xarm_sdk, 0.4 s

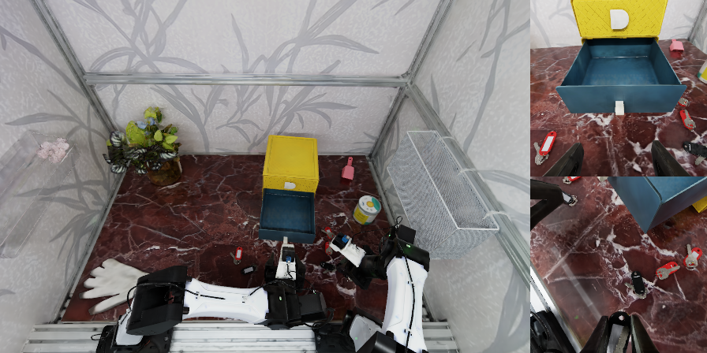R 167 -290 138, 31 47 -83, 80 -60 -4, 23. L 189 -119 146, 93 -7 -35, -8 -100 -1, 65. Camera -108 -49 898, 63 -1 -78, 0 -100 1
right.set_servo_cartesian([167.2, -290.3, 138.1, -177.3, -33.9, 51.9])
right.set_gripper_position(211)
left.set_servo_cartesian([188.5, -119.3, 146.4, -178.2, -69.6, -6.4])
left.set_gripper_position(601)

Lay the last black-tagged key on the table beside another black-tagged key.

right.set_servo_cartesian([167.5, -294.3, 75.0, -179.1, -27.4, 47.0])
right.set_gripper_position(176)
left.set_servo_cartesian([188.6, -119.2, 146.5, -178.2, -69.6, -6.4])
left.set_gripper_position(598)
